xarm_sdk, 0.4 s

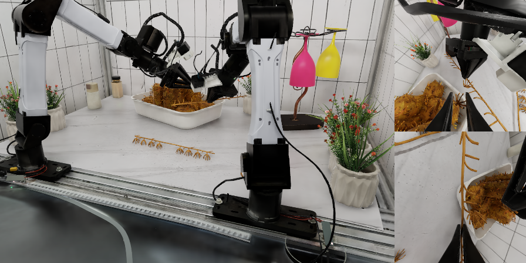R 400 -66 123, 20 57 -79, 57 59 57, 3. L 387 2 171, 35 -80 -50, -94 -25 -25, 19. Camera -503 -342 385, 87 31 -37, 34 -94 -1
right.set_servo_cartesian([400.2, -65.6, 123.0, 144.2, -11.9, 144.6])
right.set_gripper_position(30)
left.set_servo_cartesian([387.0, 2.5, 170.6, -153.5, -56.4, -97.4])
left.set_gripper_position(173)

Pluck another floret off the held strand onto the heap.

right.set_servo_cartesian([400.8, -65.3, 123.3, 144.0, -11.8, 144.6])
right.set_gripper_position(0)
left.set_servo_cartesian([434.8, 53.2, 175.6, -155.0, -55.8, -93.5])
left.set_gripper_position(0)
